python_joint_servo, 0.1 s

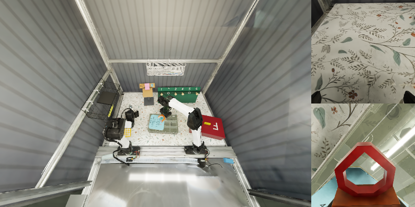R joints 40 118 106 -78 -5 93, 292 -34 115, -6 8 -99, -79 -61 0, 55. L joints -3 94 25 42 -13 -1, 394 322 58, 88 18 -45, 16 -98 -9, 94. Camera -147 49 897, 61 1 -79, -1 -100 -2
right.servo_j([0.701, 2.058, 1.857, -1.356, -0.093, 1.618])
right.gripper.move(0.055)
left.servo_j([-0.050, 1.633, 0.428, 0.734, -0.226, -0.015])
left.gripper.move(0.094)

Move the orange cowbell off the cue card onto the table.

right.servo_j([0.625, 2.019, 1.822, -1.362, -0.093, 1.589])
right.gripper.move(0.014)
